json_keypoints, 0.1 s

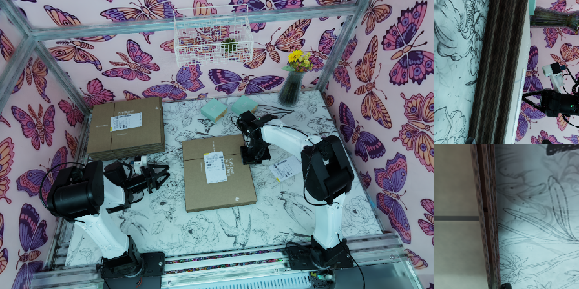R 335 -119 53, -3 5 -100, 8 -100 -5, 0. L 318 214 56, 49 -84 -22, 17 -16 97, 48. Camera -82 12 876, 53 0 -85, -4 -100 -3
{"right": {"points": [338.8, -125.0, 172.6, 334.1, -109.1, 53.3, 335.6, -129.0, 52.3]}, "left": {"points": [258.5, 315.0, 83.1, 323.5, 208.8, 89.1, 311.8, 219.4, 23.4]}}

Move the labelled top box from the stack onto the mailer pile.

{"right": {"points": [340.6, -126.8, 171.8, 336.7, -111.8, 52.4, 338.3, -131.7, 51.5]}, "left": {"points": [261.0, 302.6, 76.6, 301.9, 186.2, 94.2, 298.2, 194.4, 27.2]}}
